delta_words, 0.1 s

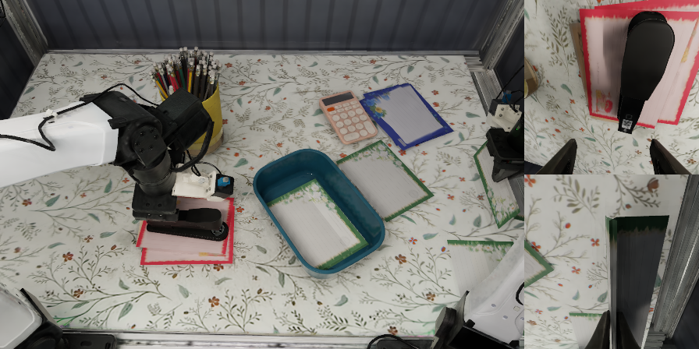R 422 620 430, -2 100 -3, 100 2 -3, 6. L -176 604 379, -8 97 23, -5 23 -97, 65. Camera 704, -1 82 58, 100 2 0

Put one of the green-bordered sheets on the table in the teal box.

R right 3 up 13 near 1 tipaway 1 ccw 1 tipright 1 close 6 L right 0 tipaway 0 open 1
